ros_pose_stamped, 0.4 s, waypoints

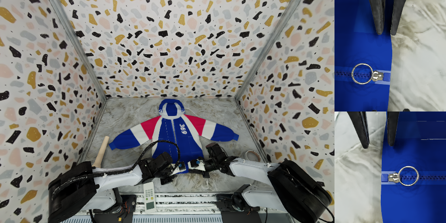R 143 -85 31, -7 79 -61, 100 8 -1, 10. L 126 10 45, 11 -62 -78, -98 -17 0, 20. Camera -62 59 790, 65 -1 -76, -1 -100 1
right_pose: {position: {x: 0.1429, y: -0.0850, z: 0.0314}, orientation: {x: -0.611, y: -0.657, z: -0.298, w: 0.327}}
right_gripper: {position: 0.0101}
left_pose: {position: {x: 0.1256, y: 0.0099, z: 0.0448}, orientation: {x: 0.722, y: -0.606, z: 0.255, w: 0.214}}
left_gripper: {position: 0.0202}

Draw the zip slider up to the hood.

right_pose: {position: {x: 0.1459, y: -0.0861, z: 0.0303}, orientation: {x: -0.618, y: -0.654, z: -0.299, w: 0.316}}
right_gripper: {position: 0.0000}
left_pose: {position: {x: 0.1216, y: -0.0051, z: 0.0686}, orientation: {x: 0.854, y: -0.392, z: 0.312, w: 0.142}}
left_gripper: {position: 0.0323}
